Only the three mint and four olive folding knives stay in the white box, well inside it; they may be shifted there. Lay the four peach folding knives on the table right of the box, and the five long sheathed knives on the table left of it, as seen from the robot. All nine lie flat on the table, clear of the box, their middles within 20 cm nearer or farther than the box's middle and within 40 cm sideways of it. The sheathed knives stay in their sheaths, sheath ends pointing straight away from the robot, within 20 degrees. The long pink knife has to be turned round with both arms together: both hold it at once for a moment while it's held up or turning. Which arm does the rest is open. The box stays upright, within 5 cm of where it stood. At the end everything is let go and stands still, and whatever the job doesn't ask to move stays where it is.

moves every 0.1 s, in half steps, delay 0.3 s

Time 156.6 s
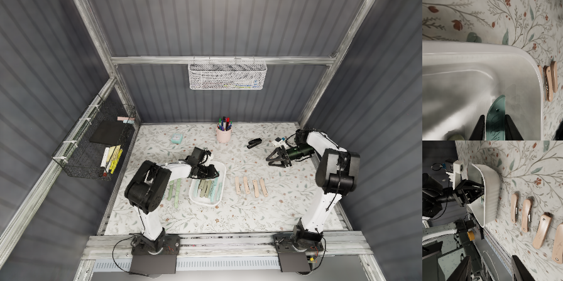C550 R573679367415552497552585494039 L510710359565573522576439479018

L484476491496494561490
L484482491497492563490
L483480489497492563490
L481482490498492547490
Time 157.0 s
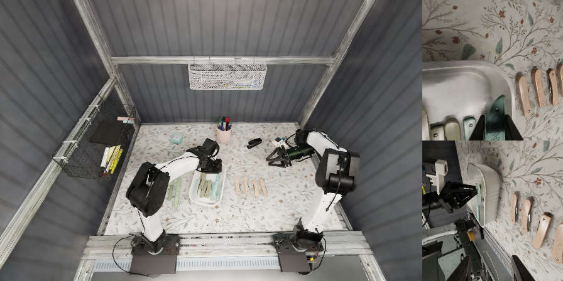C550 R573679367415552497552585494039 L511702360544586524589460478018

L482482492499492528490
L479484491500492516490
L487482498502494508490
L498480501504496503490
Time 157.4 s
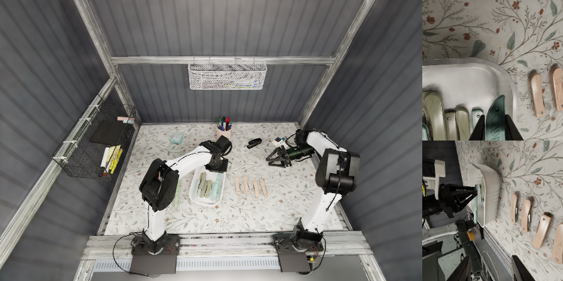C550 R573679367415552497552585494039 L511701359521595522596484478018

L505478504504496500490
L506478503
L507480505
L504488503
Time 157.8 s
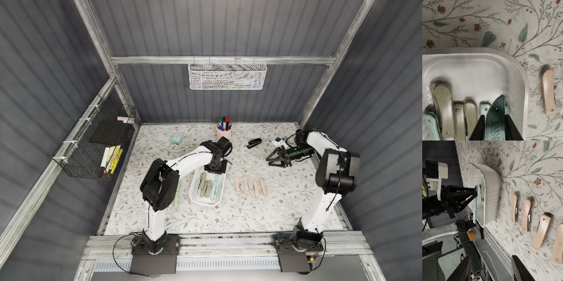C550 R573679367415552497552585494039 L508701358515597521597489480018

L502492499
L502494499
L502494499
L502494499
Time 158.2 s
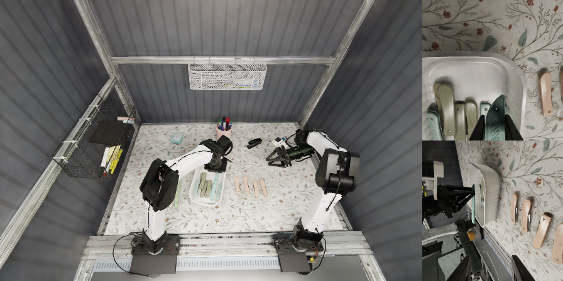C550 R573679367415552497552585494039 L508700359515596522598489481018

L502494499
L502494499
L502494499
L502494499
L502496499
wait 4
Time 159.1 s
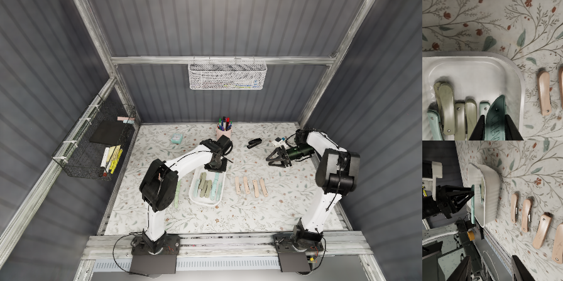C550 R573679367415552497552585494039 L508699359516596523598489481018

L473490505501498502490
L446478509499494503490
L422470510500492504490
L427480507498494505490
L420500507495494507490
L416516504494494510490
L403524504492492511490
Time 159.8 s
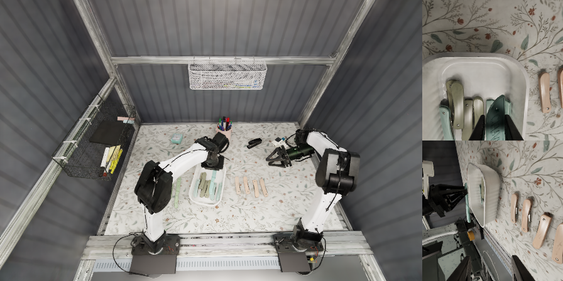C550 R573679367415552497552585494039 L503694361516595526598488484018

L420516504495494507490
L421510506497496506490
L420510507499496507490
L405514510498494508490
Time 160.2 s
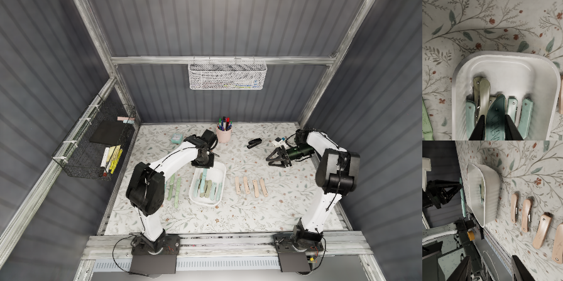C550 R573679367415552497552585494039 L491694362512596525599490490018

L425514508498494505490
L429524511498494505490
L430538510499494507490
L418548512499492507490
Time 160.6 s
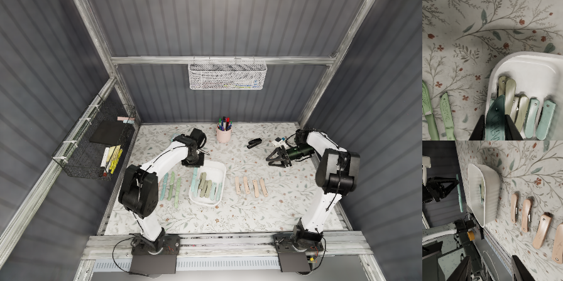C550 R573679367415552497552585494039 L479694363509596526600492495018

L436538512499494507490
L456550512
L476566510
L476592506501500502490
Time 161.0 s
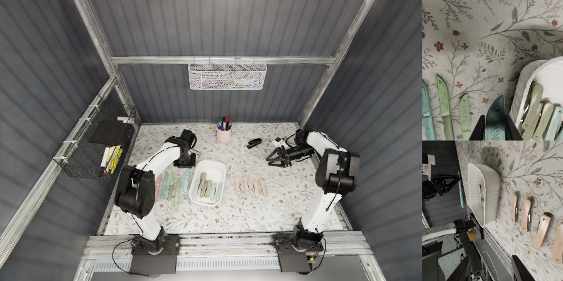C550 R573679367415552497552585494039 L468699364505597525600495500018

L477576508
L484576513
L491578514
L493580508
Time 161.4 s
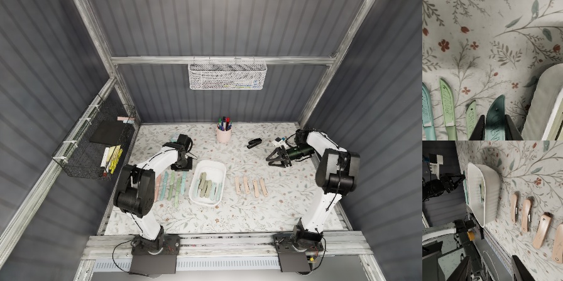C550 R573679367415552497552585494039 L464706364504597526600496501018

L490578503
L490554503497498504518
L490538503497498504518
L489528501497498504516
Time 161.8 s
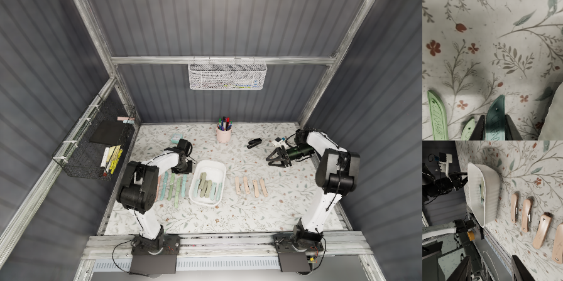C550 R573679367415552497552585494039 L464715365504596527600495501018

L489528497
L488530495493498504500
L489530492493498504500
L488508490493500504500
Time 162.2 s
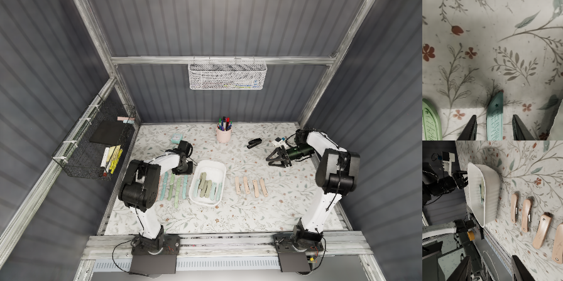C550 R573679367415552497552585494039 L464717366505596529600495501035

L490478494
L492426498
L496382502
L499342507
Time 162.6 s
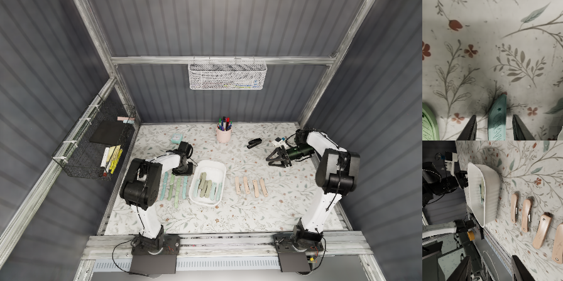C550 R573679367415552497552585494039 L463720365503596526600496501035

L496330502
L492384486
L490442473492500502500
L489486467488500502500
